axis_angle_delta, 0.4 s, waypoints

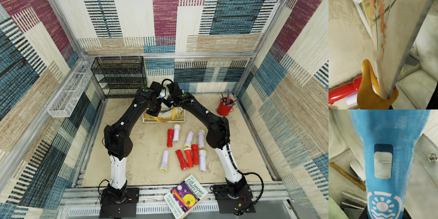R 542 39 183, 65 38 -66, 71 -61 35, 32. L 421 97 197, 32 -16 -93, 85 -40 36, 4. Camera -117 58 880, 63 -1 -78, -3 -100 -2

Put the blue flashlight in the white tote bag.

right position: -0.1 1.2 -5.1; rotation: -0.42 0.79 0.45 6.7; gripper: 0.0
left position: 0.0 0.0 -0.2; rotation: 0.49 0.87 -0.09 0.2; gripper: 0.0
